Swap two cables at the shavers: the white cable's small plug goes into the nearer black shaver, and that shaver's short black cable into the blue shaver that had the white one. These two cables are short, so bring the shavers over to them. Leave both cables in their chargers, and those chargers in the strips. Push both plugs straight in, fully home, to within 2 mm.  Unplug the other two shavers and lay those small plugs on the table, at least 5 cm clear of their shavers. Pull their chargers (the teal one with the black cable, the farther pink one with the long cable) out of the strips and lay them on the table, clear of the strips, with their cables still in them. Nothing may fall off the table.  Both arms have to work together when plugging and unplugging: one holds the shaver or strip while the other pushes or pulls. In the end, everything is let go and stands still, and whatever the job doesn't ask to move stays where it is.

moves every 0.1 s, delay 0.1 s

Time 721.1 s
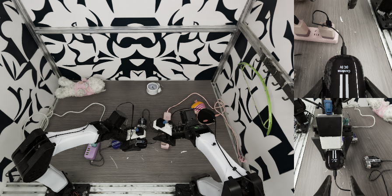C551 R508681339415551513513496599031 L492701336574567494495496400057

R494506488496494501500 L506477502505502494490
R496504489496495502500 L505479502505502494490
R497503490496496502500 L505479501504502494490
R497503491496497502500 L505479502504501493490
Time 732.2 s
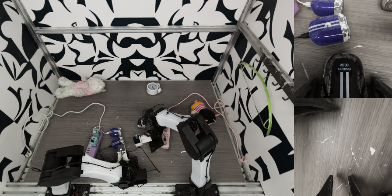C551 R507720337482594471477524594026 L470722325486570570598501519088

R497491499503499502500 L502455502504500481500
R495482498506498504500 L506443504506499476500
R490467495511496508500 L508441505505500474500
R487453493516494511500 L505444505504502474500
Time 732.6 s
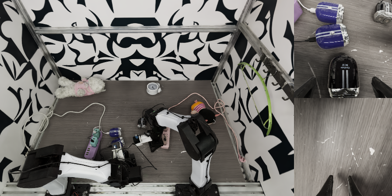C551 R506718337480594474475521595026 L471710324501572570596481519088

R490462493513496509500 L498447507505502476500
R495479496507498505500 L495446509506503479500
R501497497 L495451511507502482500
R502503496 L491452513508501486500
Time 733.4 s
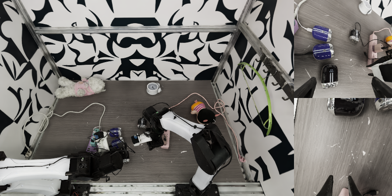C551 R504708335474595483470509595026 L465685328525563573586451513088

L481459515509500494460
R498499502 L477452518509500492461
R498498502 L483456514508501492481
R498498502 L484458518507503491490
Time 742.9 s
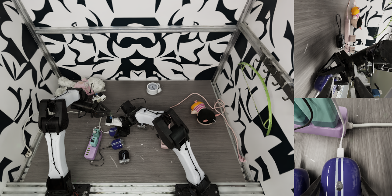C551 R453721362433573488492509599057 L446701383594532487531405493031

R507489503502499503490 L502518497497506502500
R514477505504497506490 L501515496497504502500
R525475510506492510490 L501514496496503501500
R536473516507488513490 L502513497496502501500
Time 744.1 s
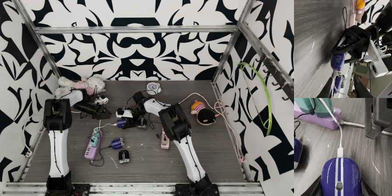C551 R462717376424560477471500596057 L447706382593533482532406494031

R492476508503493510490
R493476509503494510490
R493477510503494509490
R494478508503495509490
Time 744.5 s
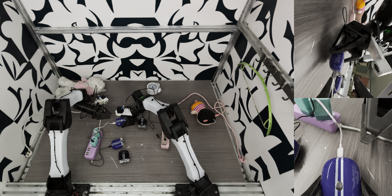C551 R460717378423558474467498594057 L447706382593533481532406494031

R495478507503495508490
R496479504503496508490
R497478503503497507490
R498478502503498507490
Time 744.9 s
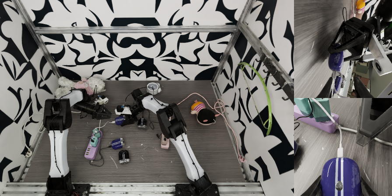C551 R459717379422557472464498593057 L447706382593533481532406494031

R498479503503498507490
R497478503503498507490
R498480504503499506490
R497482503503499505490
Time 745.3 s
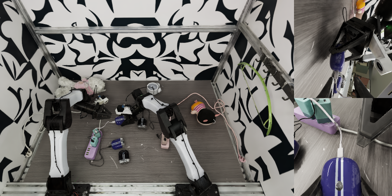C551 R459715379421554471464497593057 L447706382593533481532406494031

R497484503503499503490
R497486502503500503490
R498488502503500502490
R499492501
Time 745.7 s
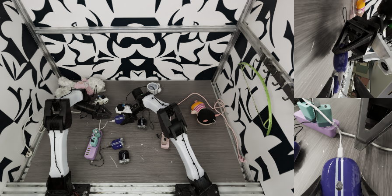C551 R459713380420552471463494593057 L447706382593533481532406494031

R500495500
hold
hold
R501503499
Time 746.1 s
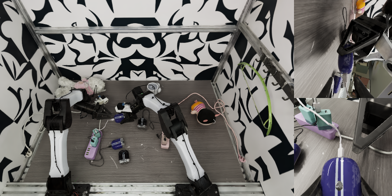C551 R459711380419552472463493593057 L447706382593533481532406494031

R501503499
R500502499
hold
hold
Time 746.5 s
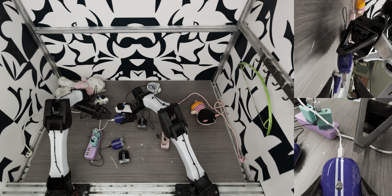C551 R459711379420552472463493593057 L447706382593533481532406494031

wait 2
L505501494501498500500
L511503487501497500500
L513504483500498500500
L514501487500500500500
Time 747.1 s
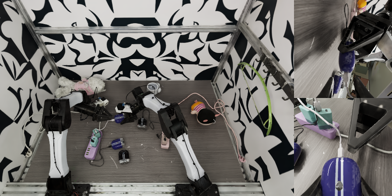C551 R459711379420552472463493593057 L448708377592533481533406497031

L509500497
L504501499
L501500500500498499470
L500499499500498499470
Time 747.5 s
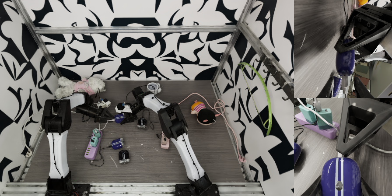C551 R459712380420552472463494593057 L451708376592534481534406495012

L500499499500498498489
L500499499500499499492
L500499499500499499492
L500499499500499499492
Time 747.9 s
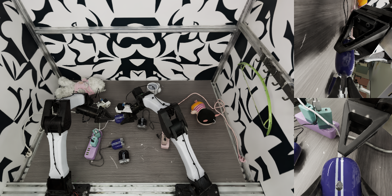C551 R459712379420553472463494593057 L451708376592533482533406495009

hold
hold
R506504505500502498490 L497499498498500501492
R512510509500503495490 L495499497497499501492
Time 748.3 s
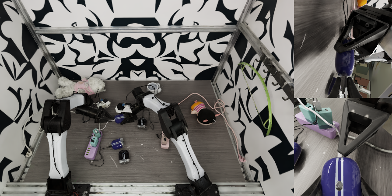C551 R459712379420553472463494593057 L451708376593533483533406495009

R517515513500505493490 L493498496496499502492
R522519517501507491490 L492498494495500503492
R526523520501508489490 L491498494494499503492
R531526522501509487490 L489498493494499503492
R534528523501509487490 L488498492493499504492
R536530525500510486490 L487498492493499504492
R537531525500510485490 L487498492492499504492
R537531525500510485490 L487498492492499504492
R550529530499518484490 L489499493493500504492
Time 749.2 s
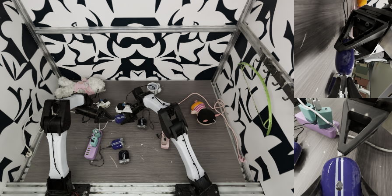C551 R461713380421554472464495593057 L450708376593534483533406496009

R558524534498525485490 L492499495494500504492
R539503511497526487490 L499502497498502504492
R514480496500525489490 L502503499500503504492
R497479494502517492490 L502503500500503504492
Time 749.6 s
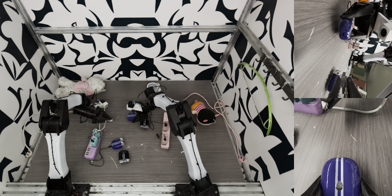C551 R478717385425566490490504599057 L448708376593533483534406501009

R487474492502514493490 L503503501500503503492
R486477491501514492490 L503503502501503503492
R489482481497516490490 L503504503501503503492
R492487484497513491490 L502505502501503503492
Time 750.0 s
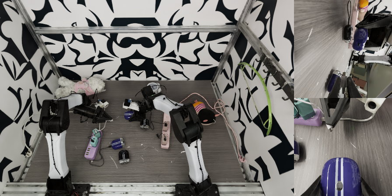C551 R474706380429570500502503600057 L448707376592534483534406500009

R491483486498514492490 L502506503501503504492
R493482485497516491490 L502507503500503504493
R493481480496517489490 L503508503500503504492
R494486483497513491490 L503508503500502503493
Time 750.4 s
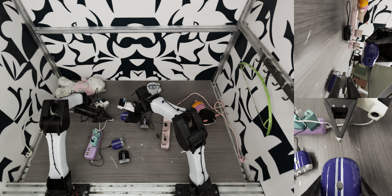C551 R469697374433574506514504599057 L449707377592535483535406498009

R496485482496515491490 L503510502500502503493
R498485482495518490490 L503511504500503503493
R499484481495520490490 L503511504501503503493
R497479475495522491490 L503512505501503504493
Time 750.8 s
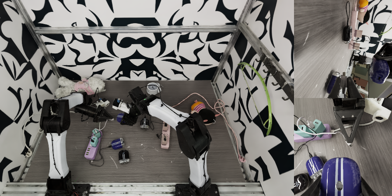C551 R467690366439579511526508596057 L450706378592535483535406497009

R498476475495525492490 L504515504500503504493
R502483485497521493490 L503515503500503504493
R505486487497523494490 L502515504500502503493
R507488487497526494490 L501516503499502503493
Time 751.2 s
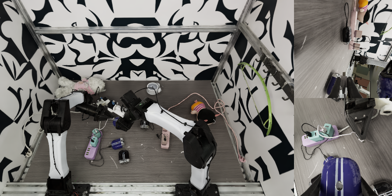C551 R466683356446583516543511590057 L450706378592536482536407496009

R510490483496529496490 L500516502499502503493
R512492479497530497490 L501516502499502503493
R517497481497532498490 L501516502499502503493
R518502484497533498490 L501514501499502503493
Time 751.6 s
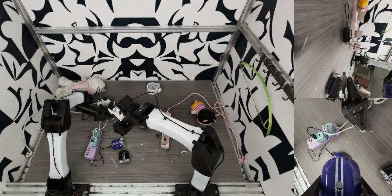C551 R468678347451584523563515576057 L450708378591537482536407495009

R518503485497533498490 L500510500
R518502485498533498490 L500504500
R518501485498533499490
R519501485499534500490
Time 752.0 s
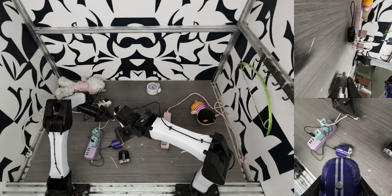C551 R472678338459586530581519555057 L450710378590538480538408496009

R523506488500534500490
R526510490502534500490
R531517495504534500490
R533522498506534501490
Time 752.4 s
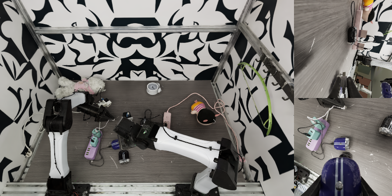C551 R479679331466587537593523530057 L450710378590539480538408496009

R536526503509533501490
R535527507511532502490
R524518511512525503490
R523518513513523503490
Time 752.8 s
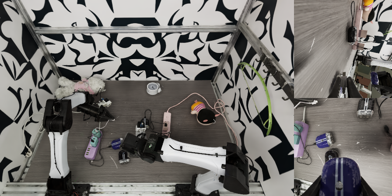C551 R491690327479586546598521505057 L451710378590539480538408496009

R523519515515522503490
R525521514515521502490
R528523513515521501490
R528523514516522502490
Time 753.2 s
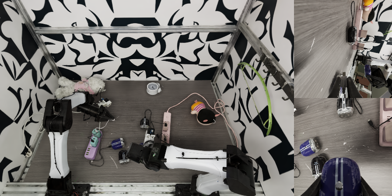C551 R499698327486583554597523489057 L451710378590539480538408496009

R528522513516521501490
R526524513515519498490
R523525514514517496490
R521526513513515494490
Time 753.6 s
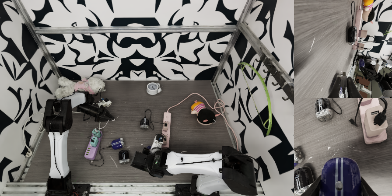C551 R507707327495580560593525474057 L451710378590539480538408496009

R517526512511511490490
R511521511509507489490
R507517511509504488490
R506513510508502488490
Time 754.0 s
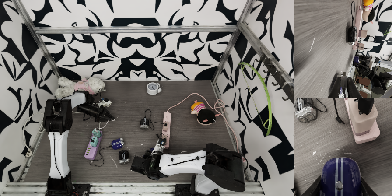C551 R510716328505579561592520466057 L451710378590539480538408496009

R506510509508501489490
R504505509508500490490
R503503510508500491490
R503503510508500490490
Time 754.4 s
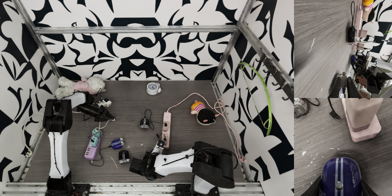C551 R510720328510579560593515466057 L451710378590539480538408496009

R503504510508500490490
R504505509507500489490
R505505507506499490490
R506505505505499491490
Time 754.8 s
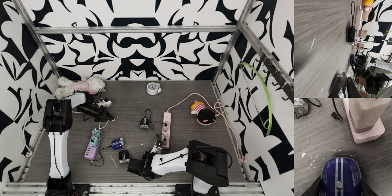C551 R509721329513577563593513466057 L451710378590539480538408496009

R507505504504499492490
R507505504504499492490
R507505504504499492490
R507505504504499492490
R507504502503499493490
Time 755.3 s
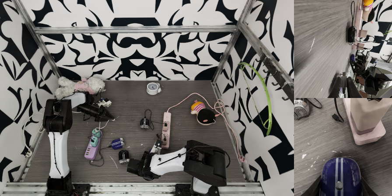C551 R510721330514575565594511467057 L451710378590539480538408496009

R506504500501500495490
R506504500500500496490
R506504500499500496490
R505504499499500497490
